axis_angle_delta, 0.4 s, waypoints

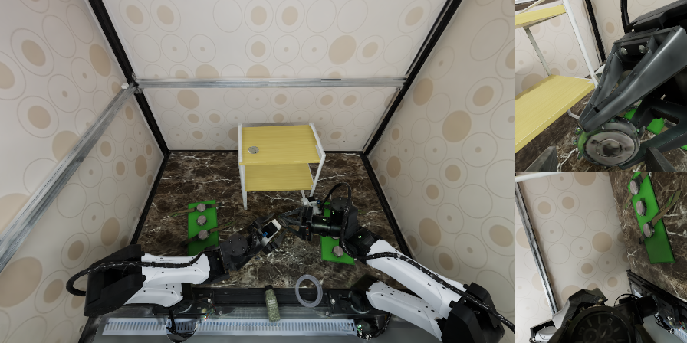R 204 -44 229, 26 93 -25, -23 -19 -95, 44. L 194 -18 227, 67 -74 -4, -72 -63 -28, 62. Camera -119 53 876, 64 0 -77, 0 -100 1

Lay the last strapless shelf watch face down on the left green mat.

right position: 0.0 0.0 0.0; rotation: 0.28 0.92 -0.27 0.1; gripper: 3.9
left position: -0.1 -0.3 0.7; rotation: -0.65 -0.50 -0.57 1.8; gripper: 6.3
